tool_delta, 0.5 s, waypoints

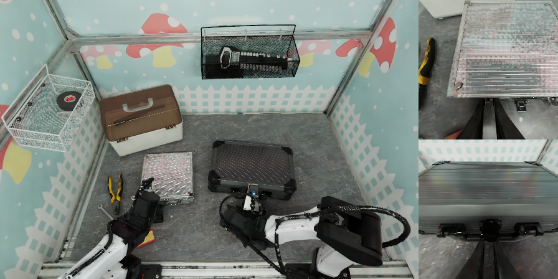R 146 828 373, 14 44 89, 99 -2 -14, 10. L -217 836 354, -4 72 70, 100 0 5, 14. Camera 883, -1 78 62, 100 1 0

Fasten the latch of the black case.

R510501512495501504499 L500500500500500500486
